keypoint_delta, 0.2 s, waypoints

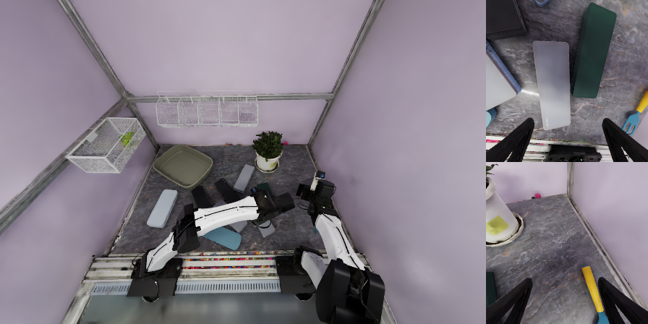R 342 664 369, 25 60 76, 95 0 -32, 89. L 102 687 252, 12 95 30, 89 -23 39, 89. Camera 794, 0 77 63, 100 0 0

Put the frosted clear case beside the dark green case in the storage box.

R503489498498496503499496506 L510517490487517482488498471
